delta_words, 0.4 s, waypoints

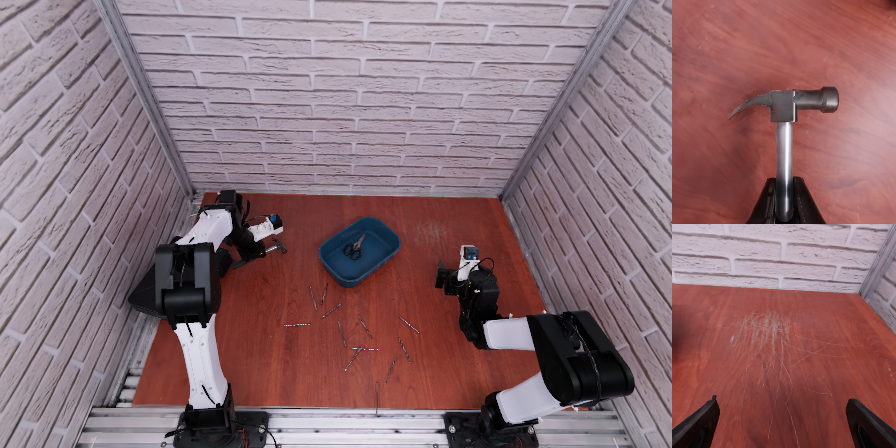R 371 794 496, 9 35 93, 99 -9 -6, 89. L -204 833 557, 32 93 20, 53 -1 -85, 11. Camera 887, 2 78 63, 100 -3 0

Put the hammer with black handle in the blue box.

R right 0 L right 48 up 38 away 3 tipaway 0 close 11
